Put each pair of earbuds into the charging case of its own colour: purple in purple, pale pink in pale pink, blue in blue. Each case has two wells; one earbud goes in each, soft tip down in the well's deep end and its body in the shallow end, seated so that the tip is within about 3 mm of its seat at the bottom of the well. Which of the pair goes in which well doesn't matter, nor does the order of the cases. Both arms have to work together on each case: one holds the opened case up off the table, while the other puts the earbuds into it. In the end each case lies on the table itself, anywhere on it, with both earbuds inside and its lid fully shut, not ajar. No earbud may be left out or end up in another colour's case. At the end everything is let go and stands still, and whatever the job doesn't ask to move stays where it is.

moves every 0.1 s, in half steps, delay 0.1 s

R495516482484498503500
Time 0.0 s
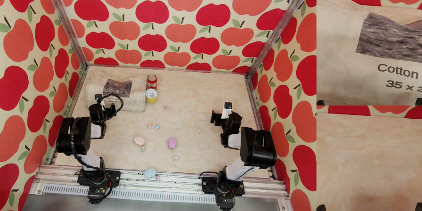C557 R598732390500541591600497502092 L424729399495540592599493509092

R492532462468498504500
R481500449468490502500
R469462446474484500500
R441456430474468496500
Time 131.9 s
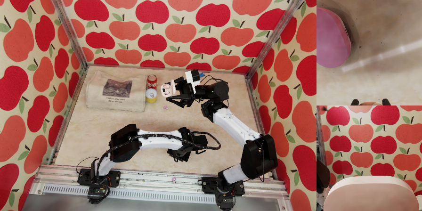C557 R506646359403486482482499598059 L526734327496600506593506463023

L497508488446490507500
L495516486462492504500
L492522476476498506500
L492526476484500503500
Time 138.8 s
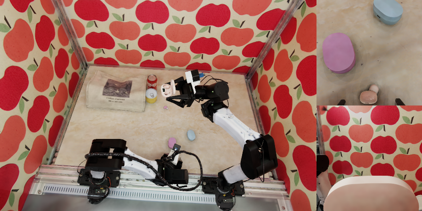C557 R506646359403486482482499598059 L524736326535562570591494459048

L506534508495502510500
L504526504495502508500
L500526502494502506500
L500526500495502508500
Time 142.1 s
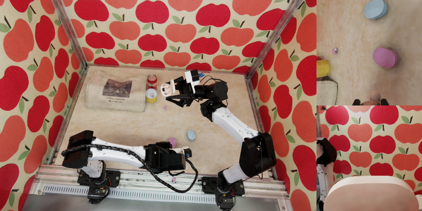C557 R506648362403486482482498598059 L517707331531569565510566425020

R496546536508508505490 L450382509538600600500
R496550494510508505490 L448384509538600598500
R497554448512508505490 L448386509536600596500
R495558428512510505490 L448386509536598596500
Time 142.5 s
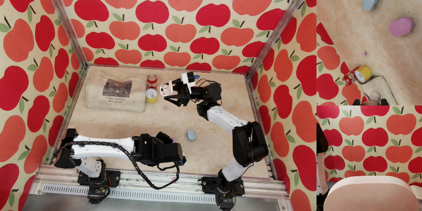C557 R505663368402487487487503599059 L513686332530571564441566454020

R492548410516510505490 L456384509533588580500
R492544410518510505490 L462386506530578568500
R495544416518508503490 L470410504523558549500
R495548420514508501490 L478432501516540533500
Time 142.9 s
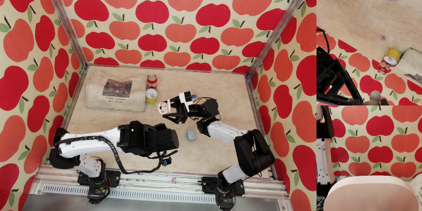C557 R504675354401489489488504599059 L510670332532571563414549488020

R496534436512506501490 L486470499509524521500
R499516452512504501490 L490490499503514514500
R499496478512504503490 L496500498501508508500
R499488490510502505490
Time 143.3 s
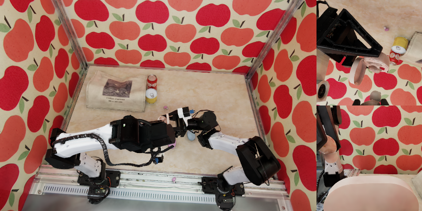C557 R504684344401491489489503599059 L508665332532570563408540502020

R500486494508502505490
R499486492506500504490
R499486492506500504490
R499484492508500503490 L500496500
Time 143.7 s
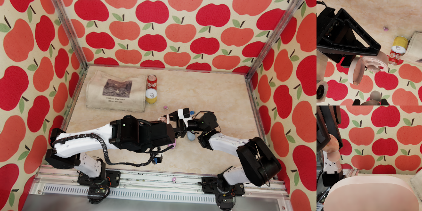C557 R504684344401491490490502600059 L507665332532571563408538504020

R500484494506500504490 L500494500
R500486496506500504490 L500494500
R500492498 L500496500
R500494498
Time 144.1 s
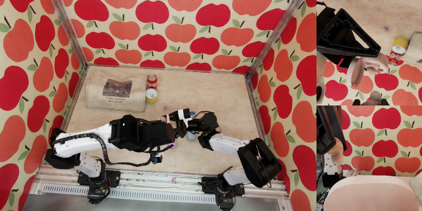C557 R504683344401490490490500600059 L507665332532571562408539503020

R500496500
hold
hold
hold
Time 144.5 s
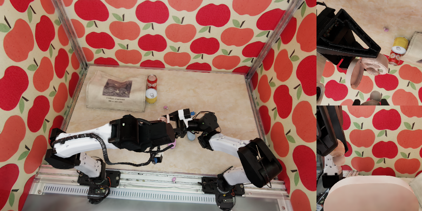C557 R504682343401490490490499600059 L507665332532571562408539503020

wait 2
L502506504502500502500
L504514508504500504500
L509528515506500506500
L512542523510500507500
L513538521510500505500
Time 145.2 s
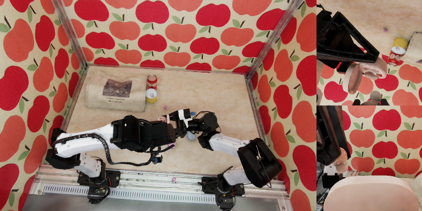C557 R504682343401490490490498600059 L508668333531572563407536504020

L517528517508500501500
L517512513508498496500
L513508511506498496500
L506506508506498498500
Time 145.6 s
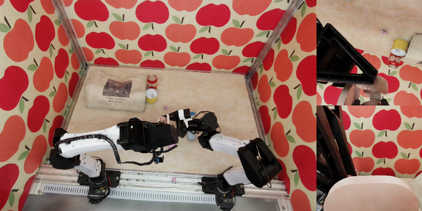C557 R504682343401490490490498600059 L510673334529571564406534505020

L504504508
L502502506
L500502506
L498502506
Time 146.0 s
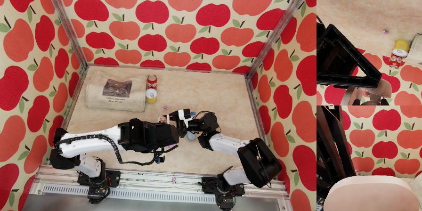C557 R504682343401490490490498600059 L511673335530571564407535505020

L498502506
L498502504
hold
hold
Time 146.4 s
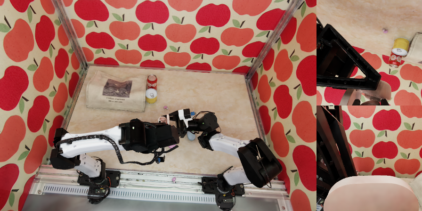C557 R504682343401490490490498600059 L511674335529570565406535505020

hold
hold
hold
L500498498500500500514
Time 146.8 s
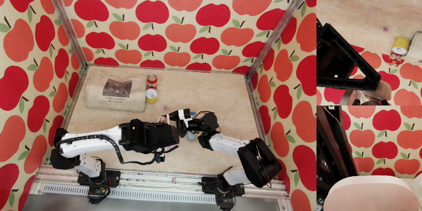C557 R504682343401490490490498600059 L511674336529569566406535505020

L500500498500500500508
L500500500
hold
hold
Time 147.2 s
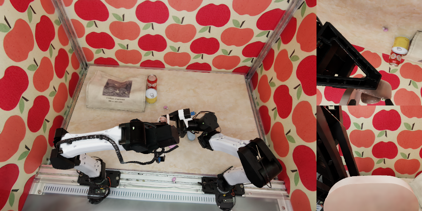C557 R504682343401490490490498600059 L511674336529569566406535505028

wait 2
L488500493496498504500
L475498490492496504500
L475484482482488493500
L480468473473480478500
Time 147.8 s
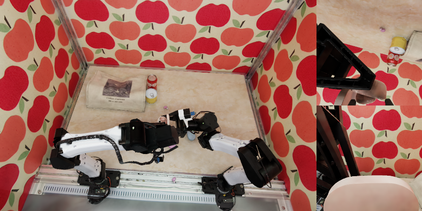C557 R504682343401490490490498600059 L509674336527570566406533504028

L488462473455464457500
L494476476443450448500
L497494484430436442500
L499506492422426441500
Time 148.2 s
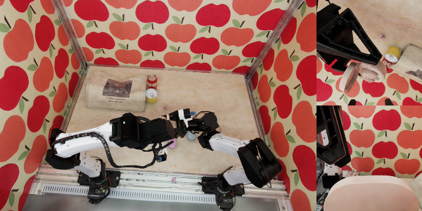C557 R504682343401490490490498600059 L507666333533575558416551482028

L506512494418422441500
L509512489414420441500
L513508489414418439500
L513504489412418439500
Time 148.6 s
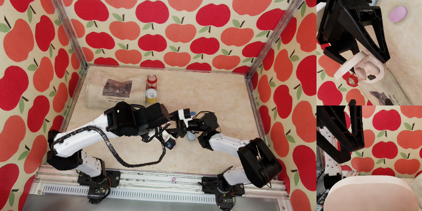C557 R504682343401490490490498600059 L505665337536582544449557435028

L515502489412418441500
L517498489410418442500
R502500534500532504490 L519492489410418442500
R504498570503566508490 L519486491410416442500
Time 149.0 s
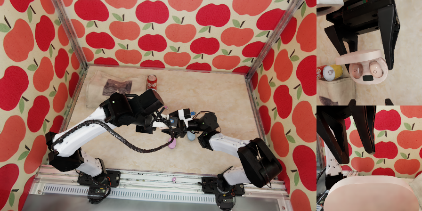C557 R504682344401489491491498600059 L502666340543586528497533406028

R510506569502592506490 L520484493410418444500
R522520555502604500490 L518482493410420446500
R517520523504594496490 L510488499421430453535
R515518509505586492490 L504492504431438460535
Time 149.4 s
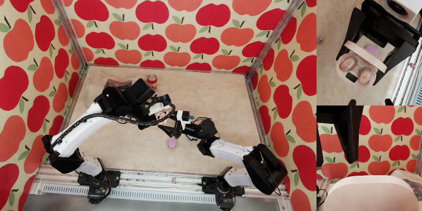C557 R503680349404485524525496597059 L500666342554583516542490410035

R517520517503576486490 L508492501448456469520
R524526529501570484490 L514488497462472474500
R530526534501564482490 L516486497475484480500
R528520526501558482490 L512490499481488483500
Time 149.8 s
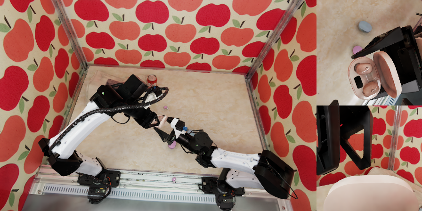C557 R502681348415487551552493585058 L498667343560579511559465427062

R514508507501542486490 L510490499489492487500
R504496496503530490490 L510490499493496488500
R506488500504520496490 L512488497495500490500
R508492505504514498490 L512490499495500490500
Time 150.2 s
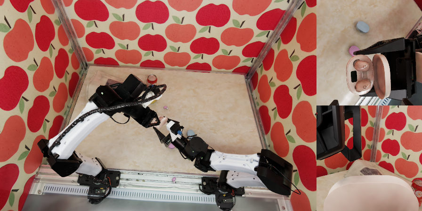C557 R503683348424492565565488575058 L498668343562578510561460432062

R510498507502510498490 L512492499496500492500
R506498506502506498490 L510492501498500494500
R504498504 L506496502
L504498502
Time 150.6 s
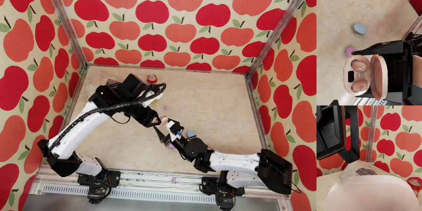C557 R504682348427492568569488572058 L499667343564576509560457433062

hold
hold
hold
hold
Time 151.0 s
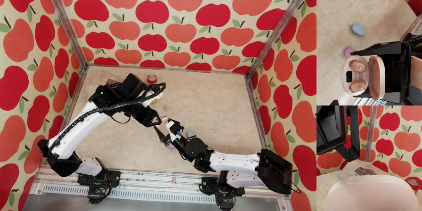C557 R504682349428492569569487571058 L500666343565576508560456433062

R500496498
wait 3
L501500514505504510460
L502500528509508521460
L500500526509506519461
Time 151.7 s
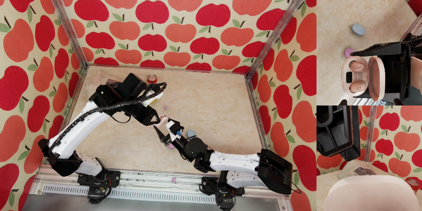C557 R504682349428492569569486571058 L501665344564577509560458432024

L491508515507504518482
L486524495503504512492
L491528489503502508500
L499542484502502506500
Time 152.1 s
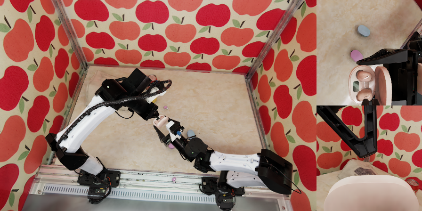C557 R505682349428492569569487571058 L501667347560580509561462431003

L505544484504502504500
L507530486506502500500
L509518491508500497500
L508512497508500497500
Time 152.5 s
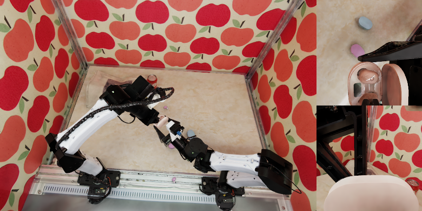C557 R505682349428492569569486571058 L502674345557582507561463430003

L508514496506500498500
R500496500 L502514496
R500494500 L496512496
R500490500 L494510496
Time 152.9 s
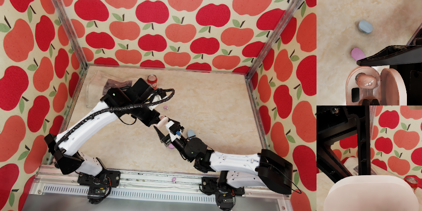C557 R505683349428494570570486570058 L503676345559580509561463430003

R500490498 L492510497
R500490498 L490500495
R500490498 L488488493
R500490500 L486478493
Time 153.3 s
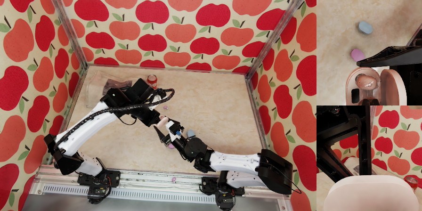C557 R505683349428494570570486570058 L503675345560580510561463430003

R500492500 L484472493
L486476497
R500510500 L486482497498502506500
R500512500498500494490 L486482493496500500540
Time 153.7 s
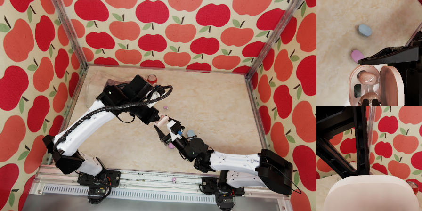C557 R505680349428490569570487571058 L502670346560579511561463430003

R500512502498500494490 L483476487494500494540
R500514502498500494490 L485480481491498491540
R498514502498500494490 L486480475491498487522
R498514500 L490482473493500488513
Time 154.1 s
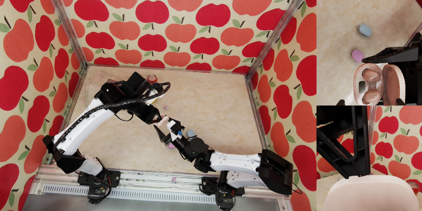C557 R505680348428490569569487571058 L500668347561578511563461433061

R498516502498502494490 L496486470495504490500
R498510502 L501494482498504494500
R500508502 L501500486
R500506502 L499500488
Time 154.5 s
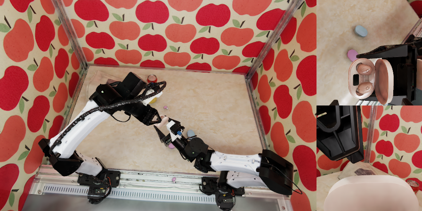C557 R505681348428492569569487571058 L499666345564576510561457433062

R500504502 L499498490
L499498490
L499498492
L500498494
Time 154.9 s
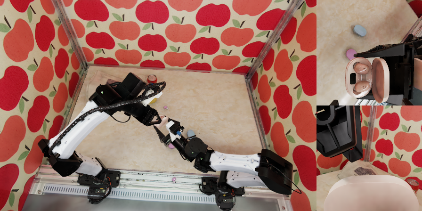C557 R505682349428493569569486571058 L499667344565576509560457433062

hold
hold
hold
L520506505502502494500
L541512509505504488500
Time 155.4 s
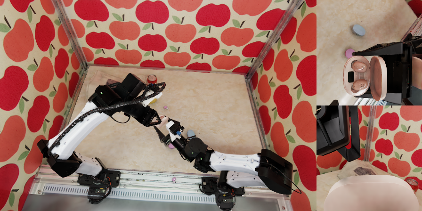C557 R505682349428493569569486571058 L500666343565575509559456432062

L541528509505502490500
L531534510503500492500
L515520515508498496500
L505506518512496499500
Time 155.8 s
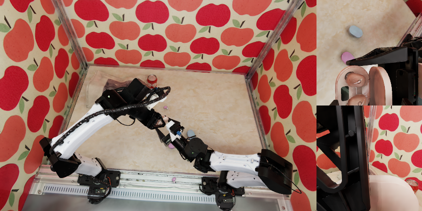C557 R505682349428492569570486570058 L504673343567574507557455431062

L488494531525494510500
L471492542536492524500
L457488553544490535500
L448486559549488541500
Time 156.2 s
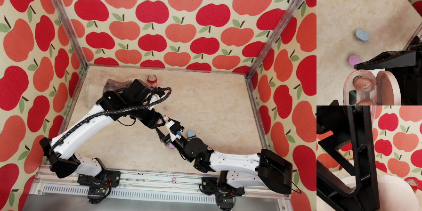C557 R505682349429492569570486570058 L503672346564575515560463429062

L455498551538490538500
L462512540528492534500
L485516515519494523496
L508514494515496511500
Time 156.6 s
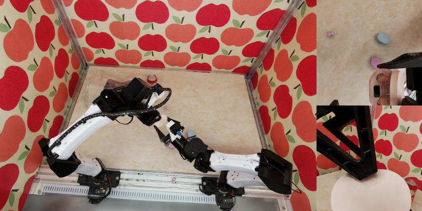C557 R505682349429492569570486570058 L499669351553579531566485426062

L521514479512496503500
L525512476512492497500
L514500493512488495500
L505492510510486493500
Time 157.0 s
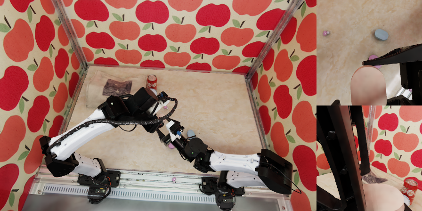C557 R505682349429492569570486570058 L503672344553579531563488423059

L499496520508486497500
L497506520504490502500
L499520518503492508500
L503530518501494512500
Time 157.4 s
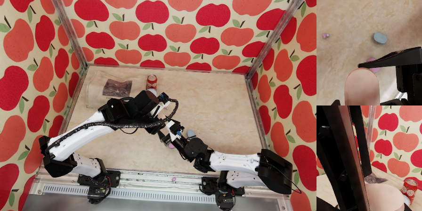C557 R505682349429492569570486570058 L504672344554577534565487425059

L505534516499494512500
L505536518499494512500
L503528516501496510500
L501518514503496508500
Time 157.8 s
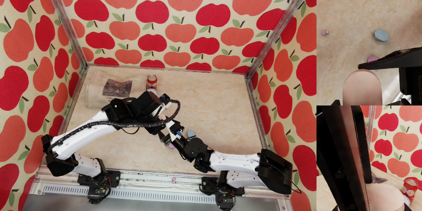C557 R505682349429492569570486570058 L504675345552579532565488425059

L501512514502496506500
L501512514502496506500
L501512514502496506500
L501512514502496506500
L501510514502496506500
L499506510502496504500
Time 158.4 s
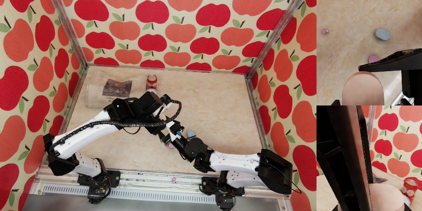C557 R505682349429492569570486570058 L505676345550580533566489426059

L498502506
L498498504
hold
hold
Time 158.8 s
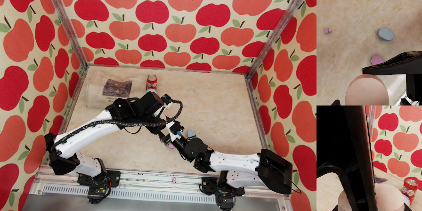C557 R505682349429492570570486570058 L505677346549581534567491426059

hold
L500498498500500500474
L500498500500500500474
L500498500500500500486
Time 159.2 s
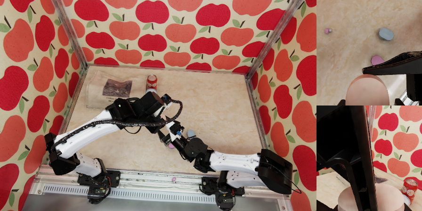C557 R505682349429492569570486570058 L504677347548581535567491427044

L502498496498502498494
L502498496498502498494
L502498496498502498494
R500500500500500500520 L502498498500502500504
R500500500500500500520
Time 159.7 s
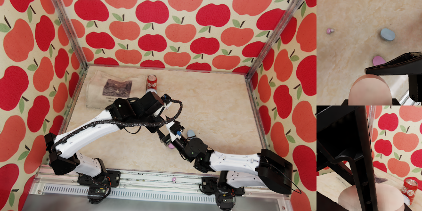C557 R505682349429492569570486570060 L504677347548581535568492427040

R500500500500500500515
hold
hold
hold
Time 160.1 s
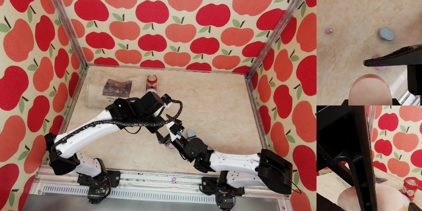C557 R505682349429492569570486570077 L504677347548581535567491427040

R515502485
R528504470
R539508457
R541514457
R529520476498504494500 L492508503502502498500
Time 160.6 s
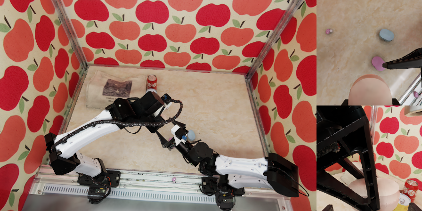C557 R509680343427489568568488572077 L505677347548580535567491426040

R514522493497504490500 L486514505504506496500
R502522506497504490500 L461544515504500496500
R498522506497504490500 L433564524504490496500
R500516504497502492500 L434590526504484498500
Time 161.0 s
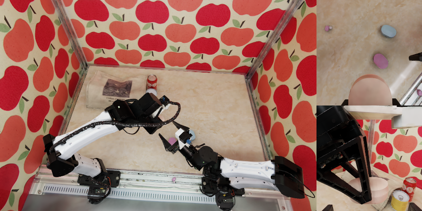C557 R512681340427489568569489572077 L501682347547581534567491427040

R500516504497502492500 L451602523504482498500
R498514504499502492500 L483622515504486498500
R500508502 L503634512502486500500
R500504502 L508640507502486502500
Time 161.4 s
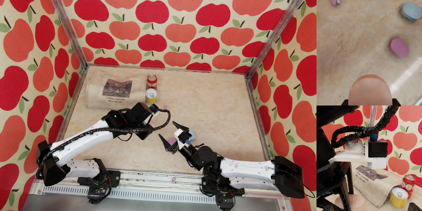C557 R512683341428492569569487571077 L491702348541585534573493432040

L510640505504486502500
L508634499502488504500
L500622498502490506500
L500588502504492502500
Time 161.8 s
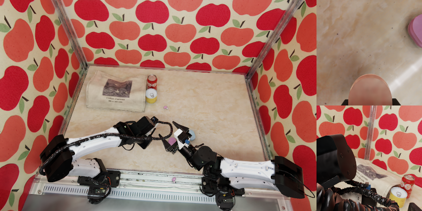C557 R512683341428492569569486571077 L490727346533589532576496435040

L498564504504492500500
L498542506504494498500
L496534504504494500500
L494526500
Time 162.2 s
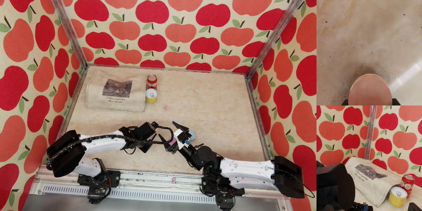C557 R512683341428492569569486571077 L490737346531589532577497436040

L490522499
L490518499
L488516499
L488514497
